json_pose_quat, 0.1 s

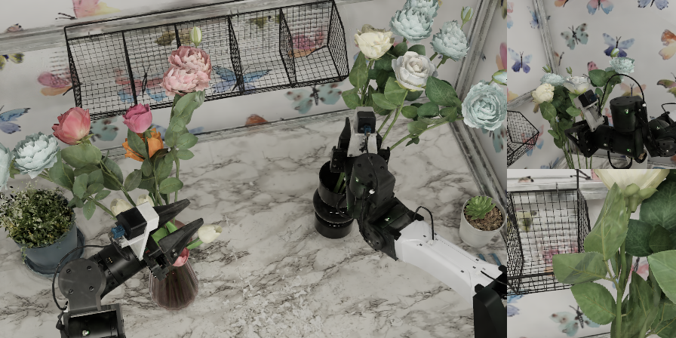R 455 -201 350, 98 -22 -1, -22 -98 -1, 31. L 218 146 516, 37 -91 18, -90 -40 -17, 34. Camera -377 176 1460, 57 -12 -81, -21 -98 0
{"right": {"position": [0.455, -0.201, 0.350], "rotation": [0.075, 0.705, -0.081, 0.701], "gripper": 0.031}, "left": {"position": [0.218, 0.146, 0.516], "rotation": [0.373, 0.499, -0.400, 0.672], "gripper": 0.034}}

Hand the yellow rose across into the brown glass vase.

{"right": {"position": [0.466, -0.213, 0.360], "rotation": [0.101, 0.684, -0.121, 0.712], "gripper": 0.032}, "left": {"position": [0.220, 0.147, 0.519], "rotation": [0.377, 0.502, -0.394, 0.671], "gripper": 0.033}}
